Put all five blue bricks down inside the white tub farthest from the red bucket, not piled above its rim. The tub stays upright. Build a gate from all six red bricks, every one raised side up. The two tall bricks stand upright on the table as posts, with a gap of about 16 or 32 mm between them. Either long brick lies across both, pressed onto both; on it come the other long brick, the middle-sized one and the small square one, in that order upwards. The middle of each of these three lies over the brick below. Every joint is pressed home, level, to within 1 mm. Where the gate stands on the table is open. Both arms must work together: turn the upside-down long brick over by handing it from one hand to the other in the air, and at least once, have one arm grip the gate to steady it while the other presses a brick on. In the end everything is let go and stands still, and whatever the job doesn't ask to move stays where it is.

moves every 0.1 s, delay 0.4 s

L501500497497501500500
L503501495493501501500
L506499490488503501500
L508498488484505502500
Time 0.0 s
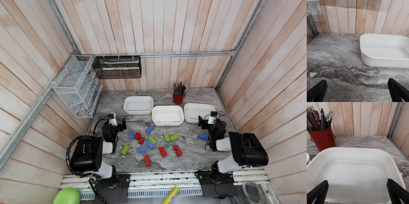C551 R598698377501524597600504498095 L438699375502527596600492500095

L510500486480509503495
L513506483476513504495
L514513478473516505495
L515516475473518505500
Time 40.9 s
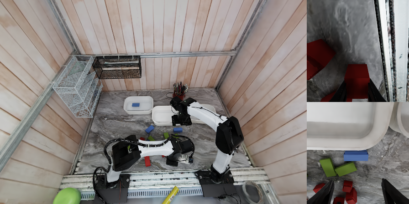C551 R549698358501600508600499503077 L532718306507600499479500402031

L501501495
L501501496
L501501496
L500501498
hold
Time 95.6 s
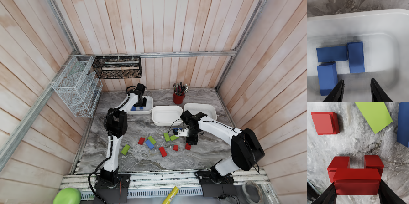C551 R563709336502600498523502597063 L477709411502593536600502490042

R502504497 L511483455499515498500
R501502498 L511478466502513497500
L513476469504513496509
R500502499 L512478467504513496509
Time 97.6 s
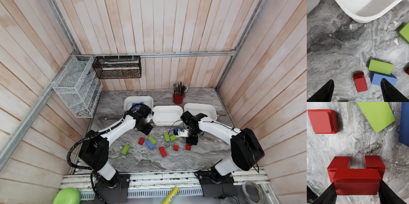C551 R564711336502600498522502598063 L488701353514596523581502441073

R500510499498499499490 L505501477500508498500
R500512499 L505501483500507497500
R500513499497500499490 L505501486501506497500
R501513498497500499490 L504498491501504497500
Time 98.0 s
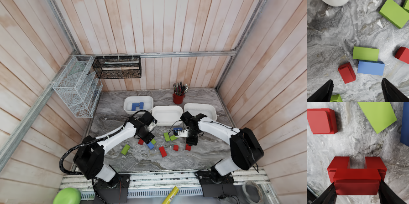C551 R564712336502600498522502598063 L491704339515597518573502431076

R501513498497500499490 L505497493501504496500
R501513498496499499490 L504497495501504496500
R501513498497500499490 L504500495501504496500
R501513498497499499490 L504499494501505497500
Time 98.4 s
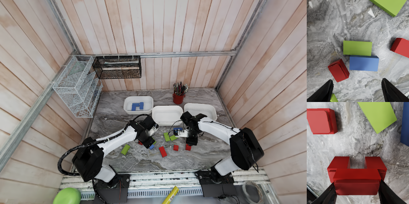C551 R564712336502600498522502598063 L492707335515598516569501428076

R501513498497500499490 L504500495501505497500
R501513498497500499490 L504500496501505497500
R501513498497500499490 L503499497500504497500
R501513498497499499490 L503497497500504497500
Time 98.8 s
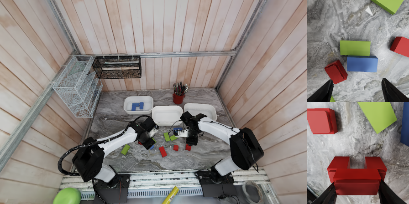C551 R564712336502600498522502598063 L492709333515598516568501427076

R501513498497499499490 L503496497500503497500
R501513498497499499490 L503496496500503497500
R501513498497500499490 L502497496499503498500
R501513498497500499490 L502497495499503498500
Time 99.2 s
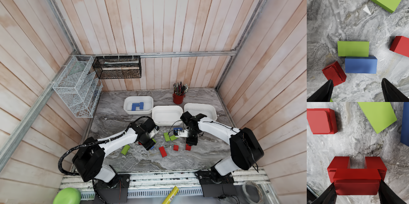C551 R564712336502600498522502598063 L493710333516597516567502425076

R501513498497499499490 L501497496499503498500
R501513498497500499490 L501497496
R501513498497500499490 L500497498
R501513498497499499490 L500497499
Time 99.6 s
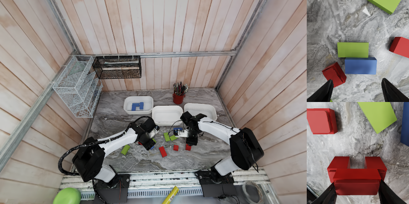C551 R564712336502600498522502598063 L493710333517597516566501425076

R501513498497499499490 L499498499
R501513498497500499490
R501513498497500499490
R501513498497499499490
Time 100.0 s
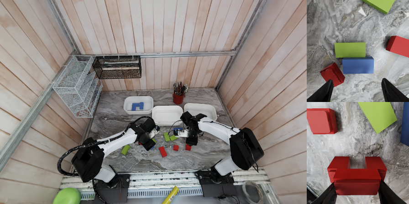C551 R564712336502600498522502598063 L494709333519597515564500423076

R501513498497499499490
R501513498497500499490
R501506497 L501506501
R501498497499499500490 L502512502
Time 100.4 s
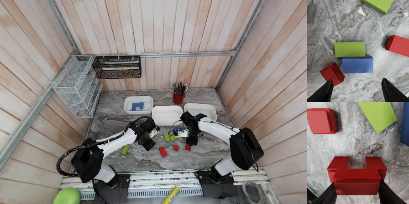C551 R564712336502600498522502598063 L494709332519597515564500423076

R501498497499499500515 L503520503
R500499499499500500515 L506525505
R500499499499500500513 L507526507
L508523507
R500493499 L508518507
R500487499 L507516507
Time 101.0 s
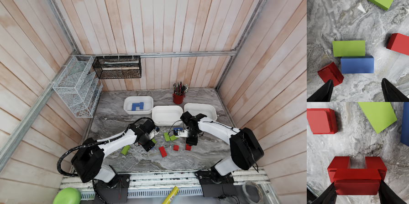C551 R564712336502600498522502598070 L493712332518597515564500423076

R500476500 L506514506
R499467502 L505512505
R499470502 L504509504
R500471499 L503507503
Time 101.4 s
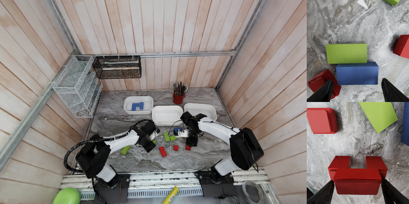C551 R564712335502600497522502598076 L494718332518597514564500423076

R501474497 L502507502
R500474498 L501507501
R500477499 L501507501
R500479498 L501506500500499501496
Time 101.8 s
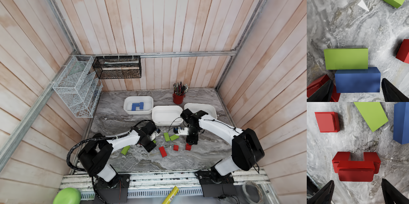C551 R564705336502600497522502598076 L495719333519597515564500423076

R500481498 L501503500
R499481500
R499480500
R499481500
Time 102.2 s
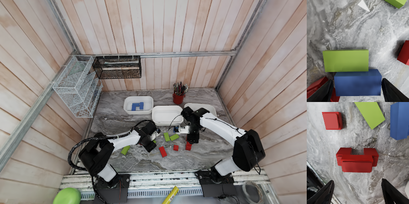C551 R564701336503600496522503598076 L495721334519597515564500423075

R499483500 L499500500500499500460
R499484500 L499500500500499500460
R499486500 L499501500500500500460
R499488500 L499500500500500500460
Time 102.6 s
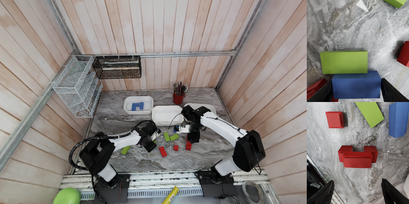C551 R564697336503600496522504597076 L496721334519597515564500423073

R499490500502500502500 L499500500500500500460
R498490501503500502500
R498490501503500502500
R498491501502500502500
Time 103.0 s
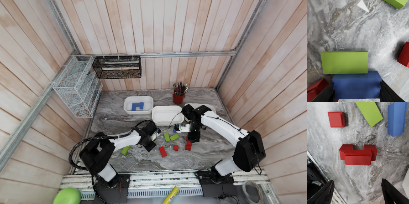C551 R564696336504600495522504597076 L496721334519597516564500423063

R499495501
hold
hold
hold
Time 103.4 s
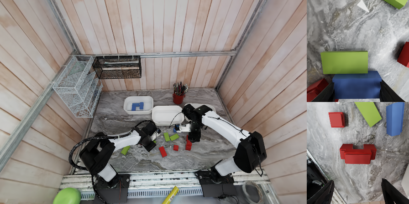C551 R564694336503600497522503598076 L496721334519597516564500423063

hold
L500495499
L500489499
L500475500500499500490
L500460500500497500490
L499443513502493498490
L498433524504489497490
L490445532503487498490
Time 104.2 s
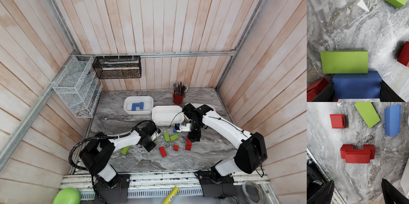C551 R564693336502600497522502598076 L495721333518597515564500423063

L483461536501486499490
L479474537500487500490
L485483527500491501490
L488488530500492500490
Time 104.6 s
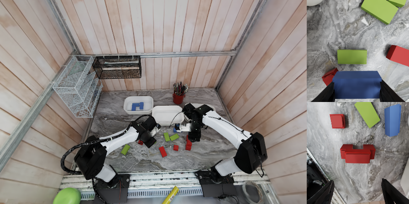C551 R564693336502600497522502598076 L496707337520596518568499427063

L489490534501493500490
L486489545502491499490
L490488538503493498490
L491489537503494498490
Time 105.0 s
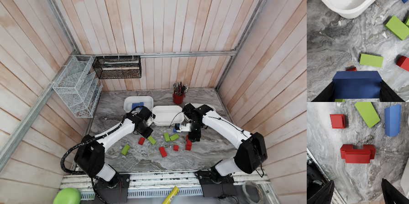C551 R564693336502600497522502598076 L491700347518596522577500436063

L491490539503494498490
L488490547504492498490
L490492539503493498490
L490491539504493498490
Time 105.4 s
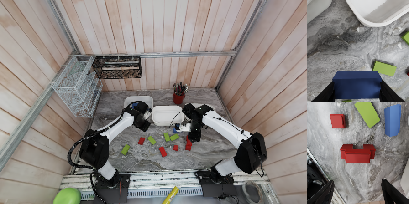C551 R564693336502600497522502598076 L485699358515596523584500445063

L491490542504493498490
L489489549505491498490
L490491540504493498490
L488492538503492498490
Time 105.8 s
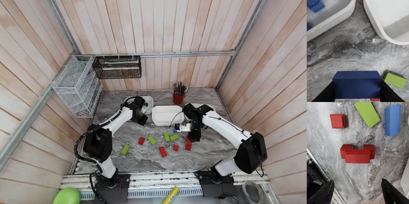C551 R564693336502600497522502598076 L481699369513596525588500453063

L488492540503491498490
L486491548504489498490
L488493538503491499490
L487494537502491499490
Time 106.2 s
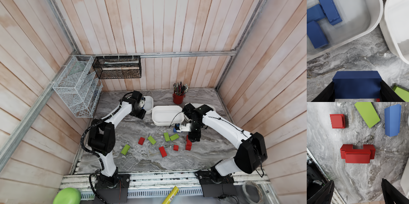C551 R564693336502600497522502598076 L477699381512595529592500460063

L485494538502490499490
L483493545503489499490
L484495536502490500490
L483498535502490500490
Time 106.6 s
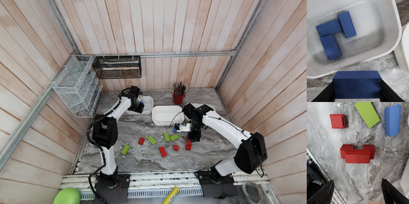C551 R564693336502600497522502598076 L474698393511594532595500468063

L483500536502489500490
L481501543502488500490
L483502533502490500490
L482509529501489501490
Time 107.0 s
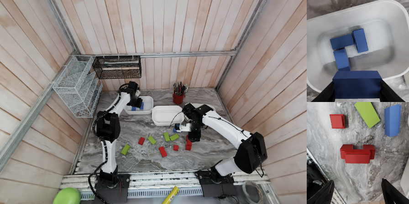C551 R564693336502600497522502598076 L470698405509593535597499476063

L483513526500489501490
L485512530502490500490
L486519523502490500490
L488521512500491501490
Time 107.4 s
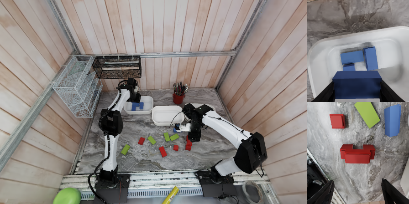C551 R564693336502600497522502598076 L466700416506592538599499485063

L491516509502493501490
L494516509502495501490
L495517508502496501490
L496511509503496500490
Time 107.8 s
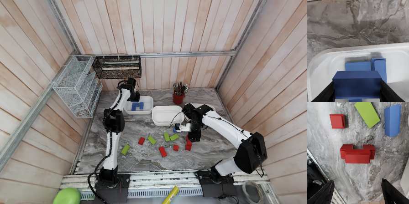C551 R564693336502600497522502598076 L463705423503592538600499493063

L496508509503497500490
L496507508503497500490
L497506508503498500490
L496508507503498501490
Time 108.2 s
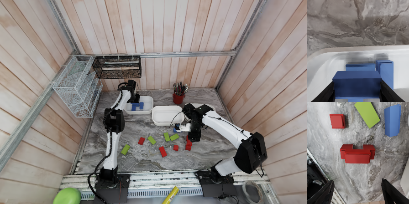C551 R564693336502600497522502598076 L462710423501593538600500497063

L496505507503498501490
L496504507503498501490
L497499508503498500490
L497498507503498500490
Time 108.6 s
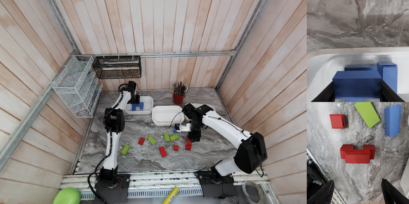C551 R564693336502600497522502598076 L462714423501593538600499498063

L497497507503498500514
L497497506503498500513
L497497506502498501512
L497497505
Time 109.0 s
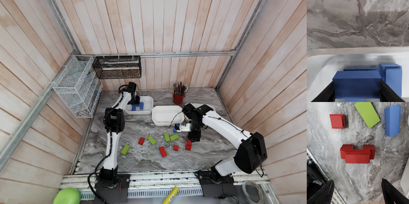C551 R564693336502600497522502598076 L461716423501592538600500498063

L497496506
L498496505
L498497504
L498501502
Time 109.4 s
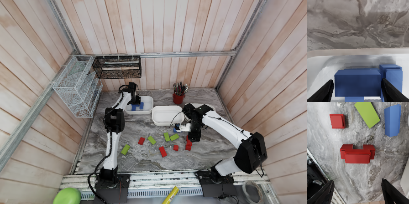C551 R564693336502600497522502598076 L461716424501592538600500499074

L499504500
L499503499
L499503499
L499501499
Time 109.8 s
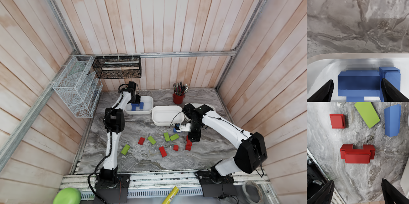C551 R564693336502600497522502598076 L461714425500591541600500500074

hold
hold
hold
hold
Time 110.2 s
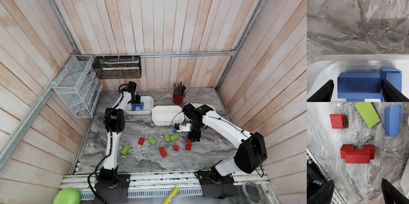C551 R564693336502600497522502598076 L461715425500591540600501500074

hold
R507499500501503500500 L500494500
R514499500501507501500 L500489500
R527497499502514502500 L501477499
R536493500503519503500 L501468498
R539490500504520504500 L510468489
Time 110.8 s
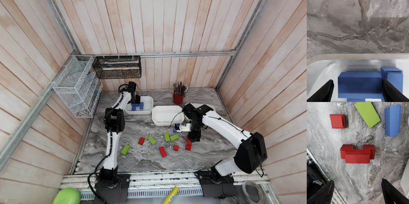C551 R564693336502600497522503598076 L461715425499592540600501500074

R537491499504520504500 L519472479
R530493497503516503500 L522481473496500500500
R527494496502514503500 L531477469
R526494496502513503500 L537470468
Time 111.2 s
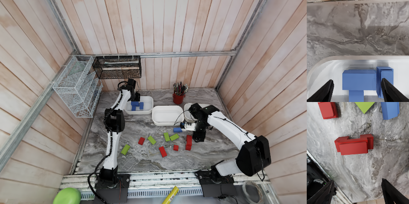C551 R573694336501600497536503593076 L461707427500590543600500500074

R528494496502514502500 L539467468504500499500
R519495496502510502500 L530469479506500499500
R517495496502509502500 L529474482506499499500
R518497496502509502500 L529481480505498499500
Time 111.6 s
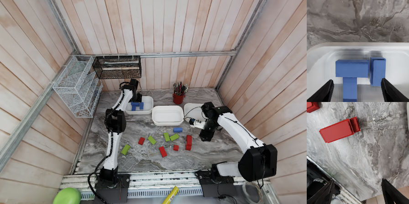C551 R584692336498600500554501584076 L466706420499593536600501501074

R523497497503512502500 L533484473504498499500
R517496497503509501500 L527483478505499499500
R514497499503507501500 L531479478506499498500
R513498500504506501500 L531478478507498498500
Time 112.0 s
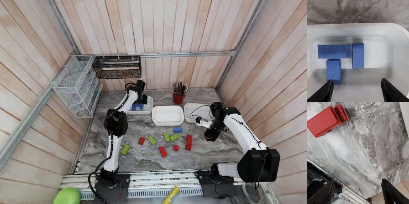C551 R592692336497600501565501576076 L477702412499593537600501499074

R516499500504508502500 L534480474506498498500
R512499501504506501500 L527481479505498498500
R509499502504505501500 L530482478505499498500
R507501502504505501500 L529483476505498498500
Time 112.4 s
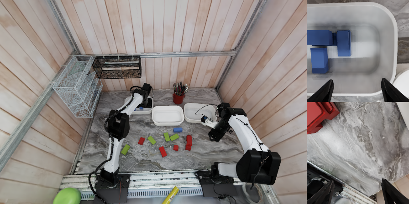C551 R599692335496600502573502569076 L486703404498593536600502499074

R509502502504506501500 L532484470504498499500
R507501502504505500500 L525483476504498499500
R504500503504504500500 L527483475504499499506
R502500504504503500500 L526484472503498499506
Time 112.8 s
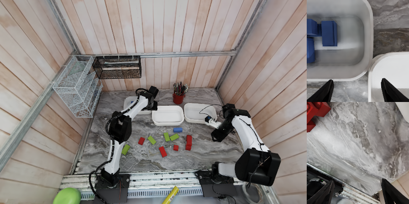C551 R602693335496600502577502564076 L495702398499593537600502499074

R502501503504504500500 L528485468503498499500
R502500503504504500500 L521485472503498499500
R501498503504503500500 L523485470502498499500
R501496503504503500500 L523484470502497500500
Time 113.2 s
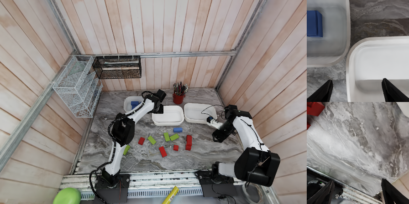C551 R605695334496600503580502560076 L506702391499592538600501500078

R501495503503503500500 L527484468502497500500
R501495502503503500500 L522484475503498500500
R501495502503503501500 L525487475503498499507
R501496502503503500500 L524491474502498500507
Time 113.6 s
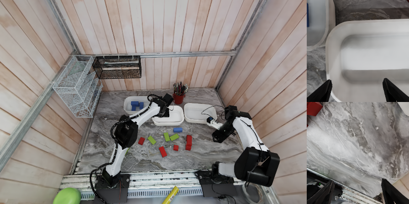C551 R605696334496600504580501559076 L515702383499592539600501500080

R500497502 L528493471
R499498502 L522496477
L524503473500498503500
L523506472499498503500
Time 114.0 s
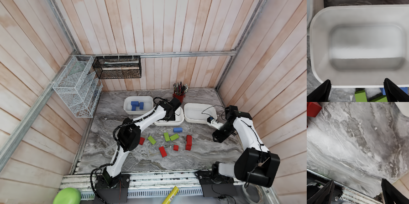C551 R605696335496600505581501558076 L524699375500592540600500500084

L525505472500498503500
L524507472500498503500
L522507474500498503500
L515507479500498503500
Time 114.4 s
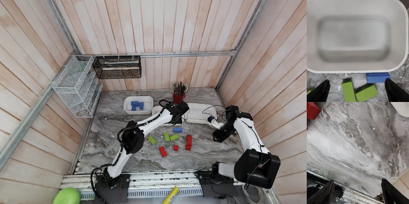C551 R605695335496600506583500556076 L534698368501591541600499501086

L509509484500498503500
L506509488500498503500
L506508490501499503500
L504505492501499503500
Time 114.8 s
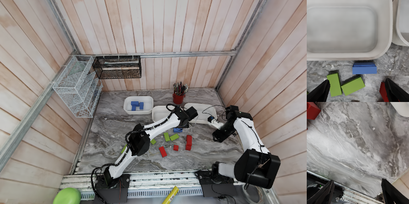C551 R606695335496600506583500556076 L543699361501591541600498501086

L502506492501500503500
L501506494
L501507495
L501508495
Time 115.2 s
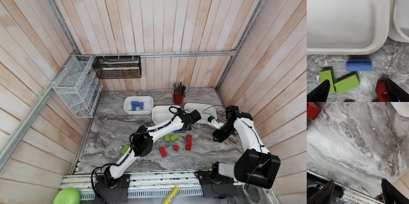C551 R606695335496600506583500556076 L547703358500591541600499503086

L501511495
L501511495
L500510495500501503500
L499510495500501504500
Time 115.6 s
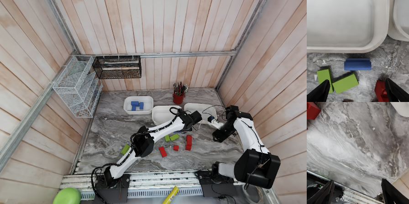C551 R606695335496600506583500556076 L548703358499591541600499504086

L498509494500501504500
L498506494500501503500
L498503495
L499503495
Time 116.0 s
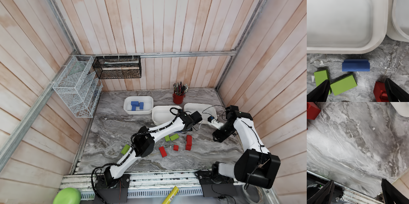C551 R606695335496600506583500556076 L548705358500591541600498504086

L498503495
L498502496
L498501498
L499497500
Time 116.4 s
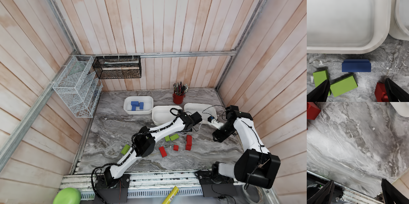C551 R606695335496600507583500556076 L548706358499591541600500504086

L500496501
L500496501
L500496501
L500496501
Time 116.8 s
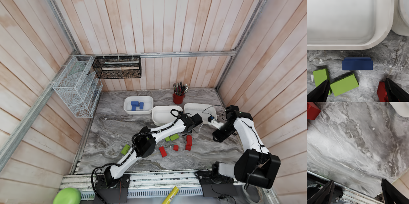C551 R606695335496600507583500556076 L548708356497591540600502503086

L500497501
L500497500
L500497500
L500497501
L500497500
L500497501
L500497500
L500497500
L501497500
L500497500
L500497500
L500503502
L500511505
L500520507
L500523508
L500521509
L500520510
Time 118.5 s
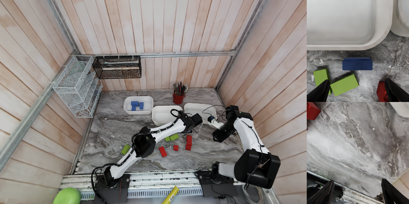C551 R606695335496600507583500556076 L548707356497591541600501503086

L501519509
L500519506
L499521505
L498524505499501503500
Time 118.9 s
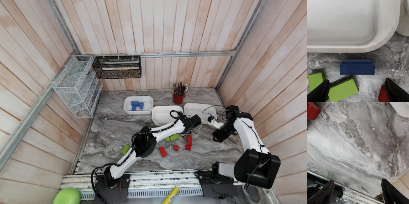C551 R606695335496600507583500556076 L548711357498591541600501504086

L498523505498501503500
L497524505498501503500
L497525504498501503500
L496525503498502504494
